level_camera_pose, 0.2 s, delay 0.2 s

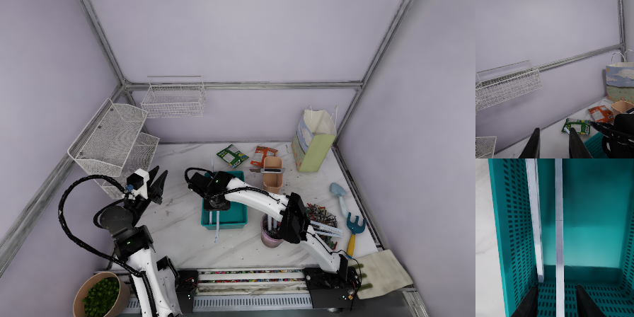R -90 759 382, -10 96 25, 99 8 7, 37. L -249 503 372, 42 -18 89, 90 23 -38, 24. Camera 877, 0 76 65, 100 0 0
R477690345490596525599508507037 L438626343542482589590523462024

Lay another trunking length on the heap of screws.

R476697348492597525599506508038 L438626343542482589590523462025
